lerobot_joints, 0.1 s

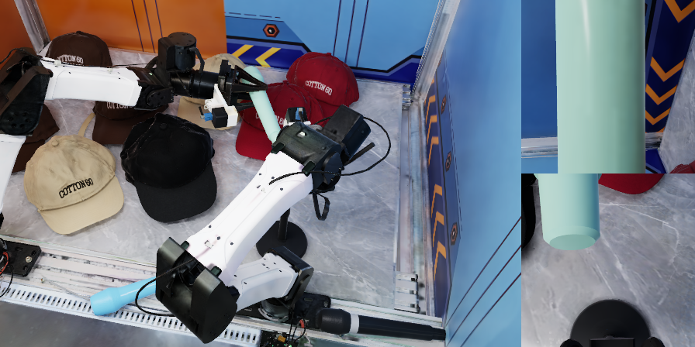R joints -31 42 54 -78 -32 -43, 161 -299 208, 56 28 -78, 36 -93 -7, 40. L joints -45 125 94 21 38 93, 360 -200 231, 11 -98 -14, -7 13 -99, 35. Camera -423 -351 881, 65 12 -75, 19 -98 0
{"right_j1.pos": -30.8, "right_j2.pos": 41.9, "right_j3.pos": 54.1, "right_j4.pos": -78.5, "right_j5.pos": -32.0, "right_j6.pos": -43.4, "right_grip.pos": 44, "left_j1.pos": -44.6, "left_j2.pos": 124.8, "left_j3.pos": 94.2, "left_j4.pos": 20.8, "left_j5.pos": 38.4, "left_j6.pos": 92.6, "left_grip.pos": 38}

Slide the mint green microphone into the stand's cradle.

{"right_j1.pos": -30.5, "right_j2.pos": 41.7, "right_j3.pos": 52.6, "right_j4.pos": -80.1, "right_j5.pos": -30.1, "right_j6.pos": -42.7, "right_grip.pos": 20, "left_j1.pos": -44.9, "left_j2.pos": 124.9, "left_j3.pos": 95.9, "left_j4.pos": 22.7, "left_j5.pos": 39.0, "left_j6.pos": 93.1, "left_grip.pos": 20}
